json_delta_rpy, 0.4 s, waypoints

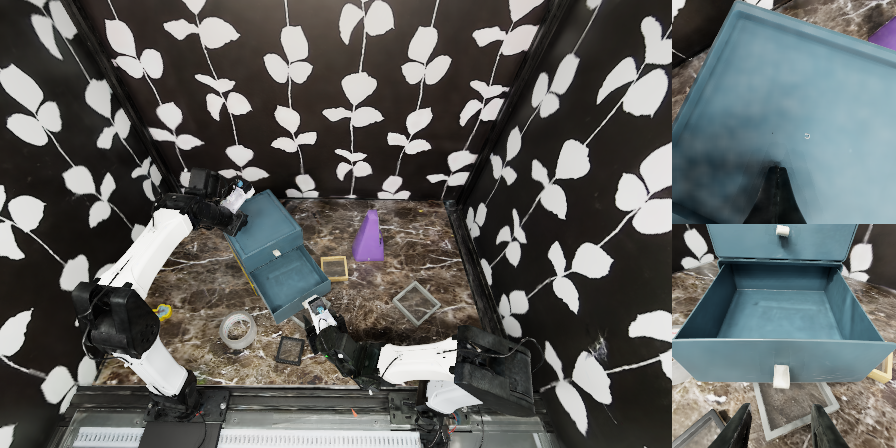R 199 -5 127, 77 51 -39, 56 -83 1, 44. L 430 206 233, 50 -30 -81, -53 -85 -1, 0. Camera -124 -57 904, 64 -1 -77, 1 -100 2

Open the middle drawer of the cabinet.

{"right": {"position": {"x": -6.9, "y": -26.9, "z": 3.5}, "rotation": {"roll": -3.1, "pitch": 2.7, "yaw": 0.7}}, "left": {"position": {"x": -18.5, "y": -1.3, "z": 44.8}, "rotation": {"roll": 0.9, "pitch": 6.6, "yaw": -8.7}}}
